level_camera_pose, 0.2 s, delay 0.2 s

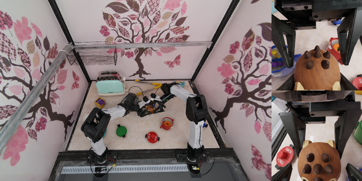R 126 745 450, -75 56 -35, -25 26 93, 94. L 89 754 439, 88 45 11, 21 -18 -96, 64. Camera 879, -1 76 65, 100 1 0
R531686363425556465475526593094 L522688360588545511521482404064

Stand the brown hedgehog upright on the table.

R531686363425556465475526593034 L522688360588545511522482404023
